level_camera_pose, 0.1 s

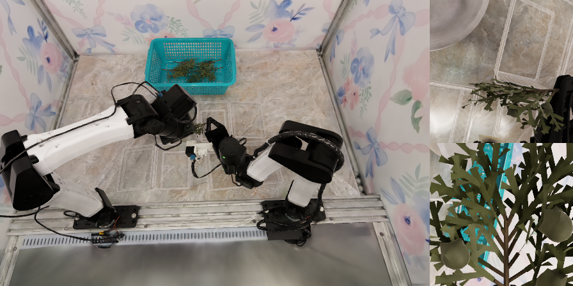R -12 703 447, -37 9 93, -24 -97 0, 6. L -90 668 391, 25 88 40, 89 -38 27, 28. Camera 838, 0 89 46, 100 0 0
R497676362463509593476403500006 L477667348525588540589462527028

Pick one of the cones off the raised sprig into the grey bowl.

R497675362463509593476403500000 L480670351526587541588461527027
